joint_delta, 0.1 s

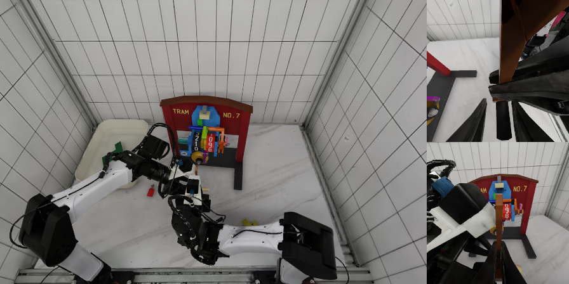R joints 75 90 48 39 80 6, 248 -11 249, 100 -8 -1, -8 -100 -5, 6. L joints -30 92 73 -41 53 53, 254 7 198, -14 -84 -53, -99 14 3, 40. Camera -120 -62 880, 64 0 -76, 0 -100 0

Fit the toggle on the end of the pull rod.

R496497495495516489494 L502494498499499495501
